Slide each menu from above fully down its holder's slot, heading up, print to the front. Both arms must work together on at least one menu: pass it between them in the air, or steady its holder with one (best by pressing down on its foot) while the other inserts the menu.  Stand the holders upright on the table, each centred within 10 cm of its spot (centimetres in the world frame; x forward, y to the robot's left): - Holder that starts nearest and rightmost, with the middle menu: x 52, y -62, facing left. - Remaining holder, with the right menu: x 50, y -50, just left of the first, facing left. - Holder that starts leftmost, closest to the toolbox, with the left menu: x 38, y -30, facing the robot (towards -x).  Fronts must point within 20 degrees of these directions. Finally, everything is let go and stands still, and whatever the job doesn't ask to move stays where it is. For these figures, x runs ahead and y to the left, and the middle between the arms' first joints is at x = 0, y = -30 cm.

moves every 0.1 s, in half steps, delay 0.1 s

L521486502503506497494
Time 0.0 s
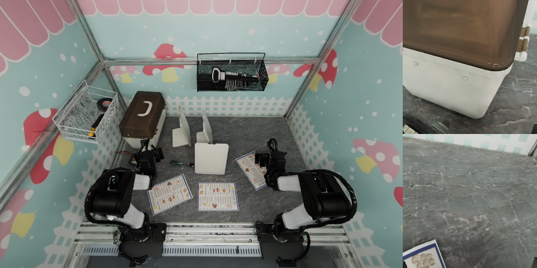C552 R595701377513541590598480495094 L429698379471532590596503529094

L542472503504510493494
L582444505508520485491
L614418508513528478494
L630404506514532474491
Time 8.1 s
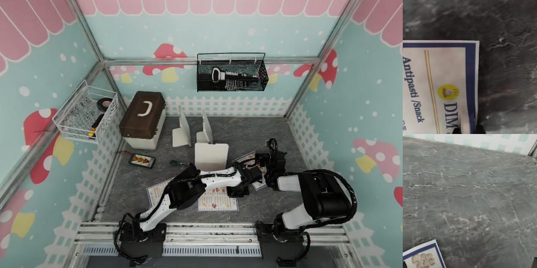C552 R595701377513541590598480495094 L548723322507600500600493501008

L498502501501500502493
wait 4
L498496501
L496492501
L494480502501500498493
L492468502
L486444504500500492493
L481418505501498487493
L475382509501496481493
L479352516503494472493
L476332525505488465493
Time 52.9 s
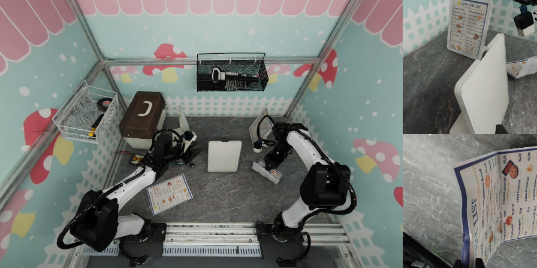C552 R584687343483597482577525559008 L502666361583528549551499414038

R461414509500608523493
R462414512501608527493
R461414517503608532493
R460414519507606535493
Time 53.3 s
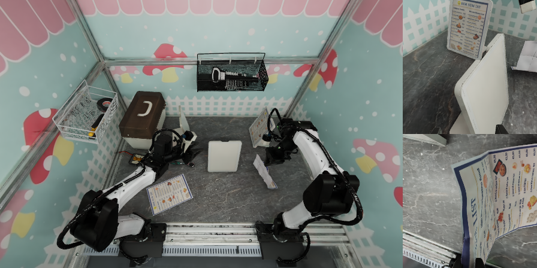C552 R580678343470595493594531514008 L502666361583528549551499414038

R459412524512604538493
R458412528519602540493
R460418529522598542493
R461422533526596543493
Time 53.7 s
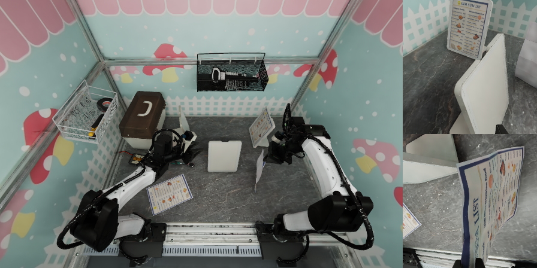C552 R575667343459590514585543469008 L502666361583528549551499414038

R459418540532592541493
R461414546538590541493
R467410553545590537493
R474406557549592534493
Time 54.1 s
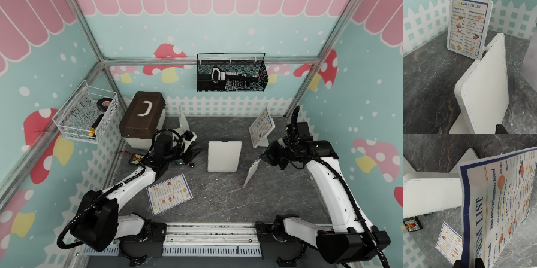C552 R567659343458579544555561442008 L502666361583528549551499414038

R477400560556590532493
R482392563562590531493
R484386564568584529493
R489376565572580530493
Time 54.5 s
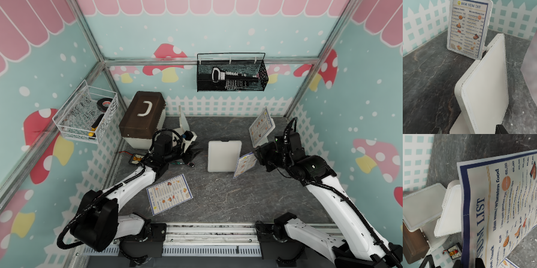C552 R558651345470565570531576443008 L502666361583528549551499414038

R489366565576570529493
R486358562581562530493
R476352563578550527493
R467348561573542526493
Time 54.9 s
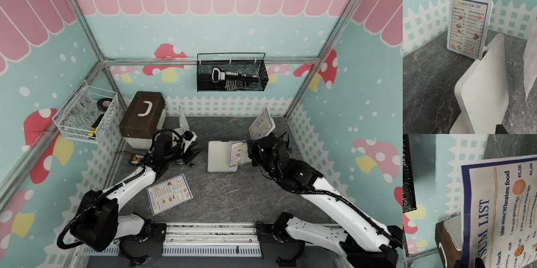C552 R551641351483543589517590460007 L502666361583528549551499414038

R461346562566532523493
R457340562560526523493
R458340559554520523493
R461350554546514523493
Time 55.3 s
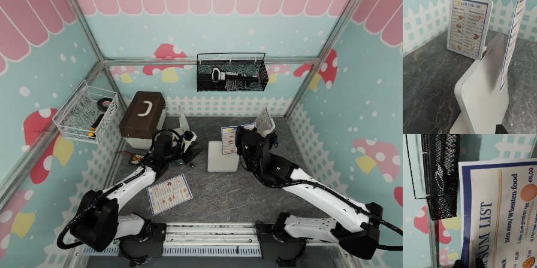C552 R539628363494518598511598483007 L502666361583528549551499414038

R473380545534510520493
R479404537527508515493
R493424527522508513493
R500438523518508514494
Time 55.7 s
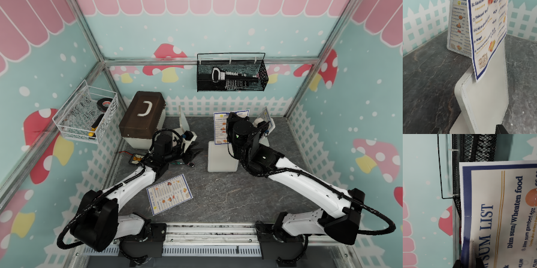C552 R533620369495510599509599491007 L502666361583528549551499414038

R508444514516506514494
R510446508516506514494
R514446505516506514494
R516446504516506512494
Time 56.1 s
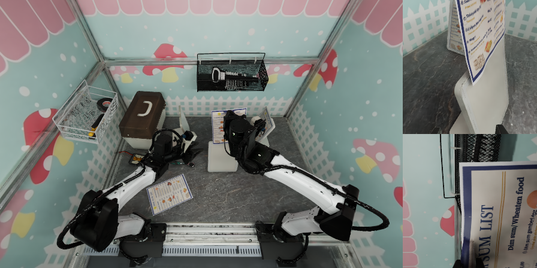C552 R531619370496508600508599492007 L502666361583528549551499414038

R516448504514504513494
R514450505513504511494
R514452505513504511494
R511454501511504511494
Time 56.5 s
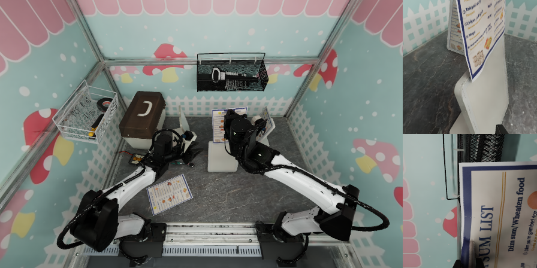C552 R532618371496507600507600494007 L502666361583528549551499414038

R508468500508502508494
R504482499505502505494
R502494499
hold
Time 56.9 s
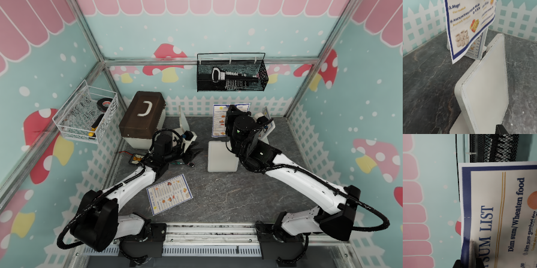C552 R533613371497502600503600498007 L502666361583528549551499414038

hold
hold
hold
hold
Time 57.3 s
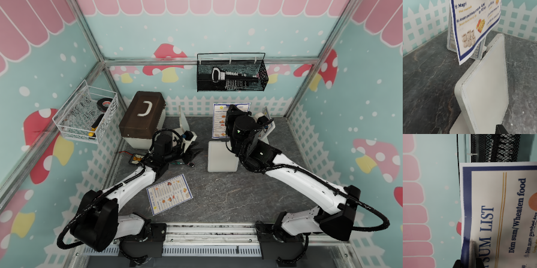C552 R533613371498502600503600499007 L502666361583528549551499414038

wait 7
R499504498
R497508497
R496512493
R495516489499504498494
R492520486
R489522482
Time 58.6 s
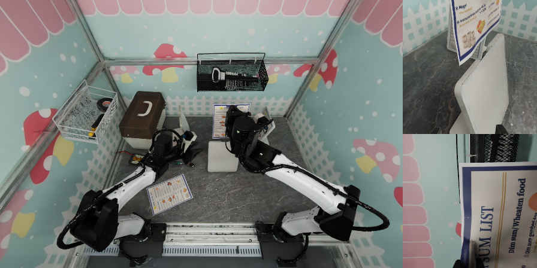C552 R533614370499502600503600498007 L502666361583528549551499414038

R492518486501504498494
R494514487
R498506492
R499506496
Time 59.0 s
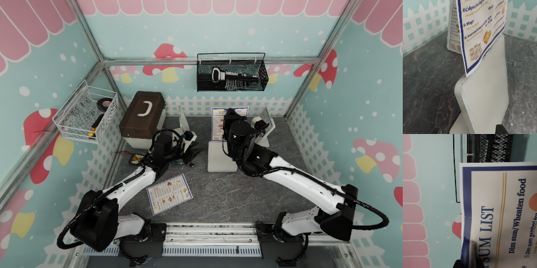C552 R532616369500502600505600498007 L502666361583528549551499414038

R499504496
R499506496
R497508497
R497508497
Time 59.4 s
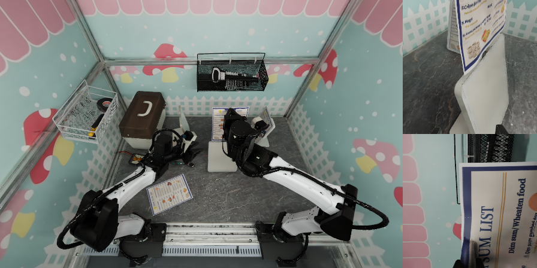C552 R532616369501502600505600498007 L502666361583528549551499414038

R497504497
hold
hold
hold
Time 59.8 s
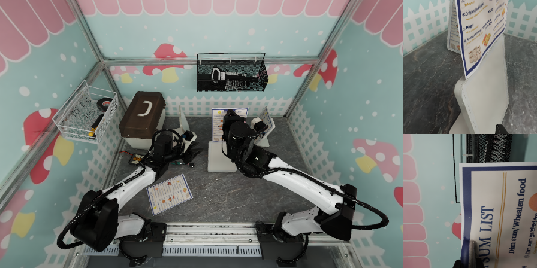C552 R531616368501501600505600498007 L502666361583528549551499414038

hold
hold
hold
hold
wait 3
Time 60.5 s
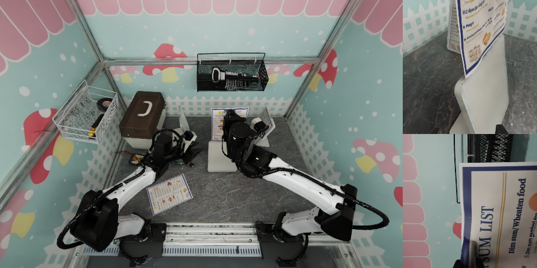C552 R532616368501501600504600499007 L502666361583528549551499414038

hold
R500506500
R500512500
R500514500
R500512500
R500508500
R500506500
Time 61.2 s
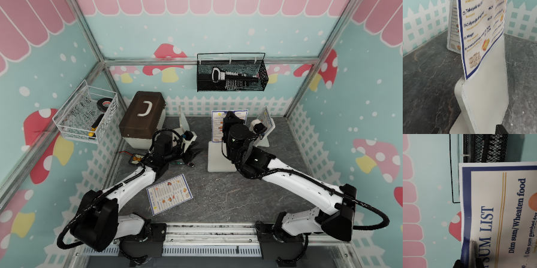C552 R532619368501502600506600498007 L502666361583528549551499414038

R500508500
R500510500
R500512500
R502510499502500506494
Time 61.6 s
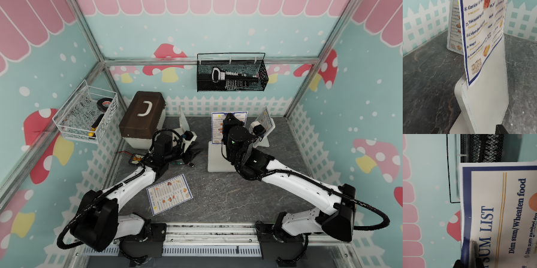C552 R532622368501502600506600498007 L502666361583528549551499414038

R504510499502500508494
R504508499503500510494
R504508501503500510494
R502508501503500510494
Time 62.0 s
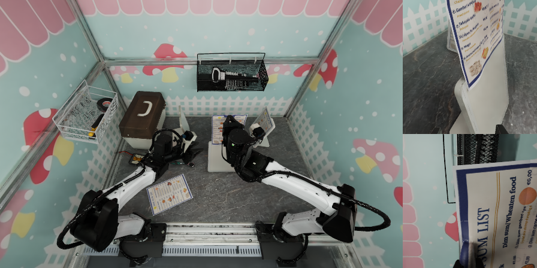C552 R532624368501502600505600498007 L502666361583528549551499414038

R502504501502500508494
R502500501502500508494
R502494501502500506494
R502494501502500506494
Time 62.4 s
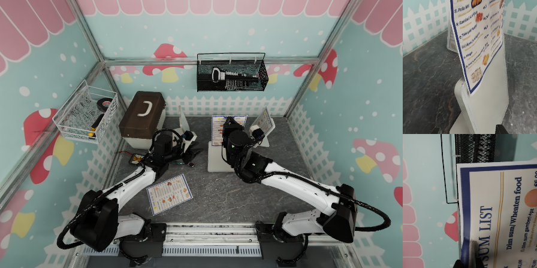C552 R532626368501502600504600498007 L502666361583528549551499414038

R502496501
R502496501
R502496501
R501498502
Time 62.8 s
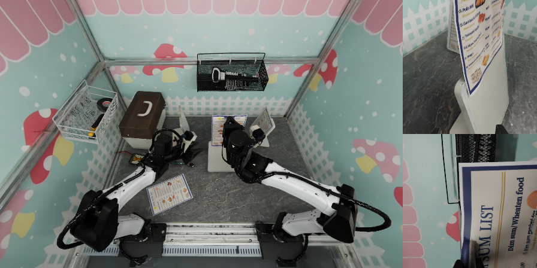C552 R532625368501501600502600499007 L502666361583528549551499414038

hold
hold
hold
hold
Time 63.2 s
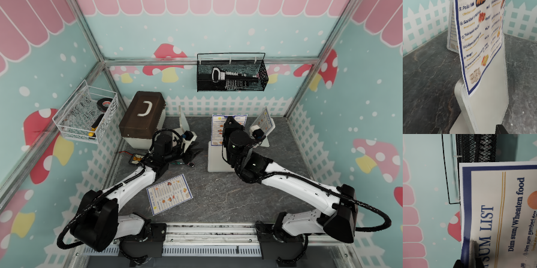C552 R532625368501501600501600499007 L502666361583528549551499414038

hold
R499516521500498500494
R501532541500496500494
R498546554
R489556557497492497494
R480554534497492497494
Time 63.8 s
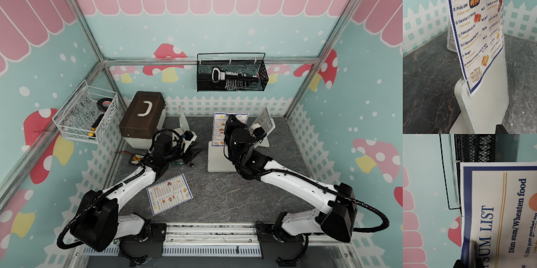C552 R534629374501501600500600499007 L502666361583528549551499414038

R483548515499492498494
R486540502
R490538501
R491538498
